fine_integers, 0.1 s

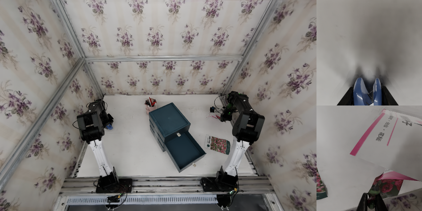R 406 -430 80, 3 3 -100, 93 -37 2, 8. L 404 433 14, -1 -1 -100, 69 -72 0, 32. Camera -133 49 889, 65 0 -76, -1 -100 0
40599,-42995,7958,-25954,-17555,-679,832,40447,43269,1389,29089,11645,-211,3210

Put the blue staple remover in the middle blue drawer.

39306,-42676,5347,-25957,-17899,-1008,0,40404,43169,1623,29094,11634,-214,1393
